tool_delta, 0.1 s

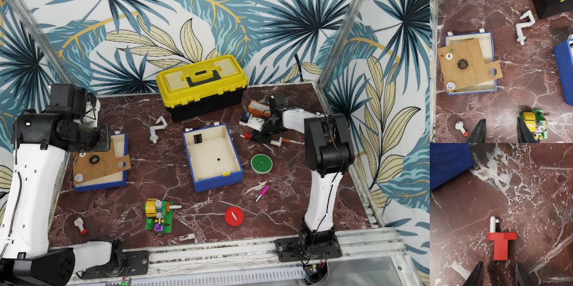R 150 857 595, -44 85 27, 36 -10 93, 34. L -323 579 388, -5 88 47, 100 1 8, 34. Camera 882, -1 84 55, 100 1 0

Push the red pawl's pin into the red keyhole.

R506501509499501499499
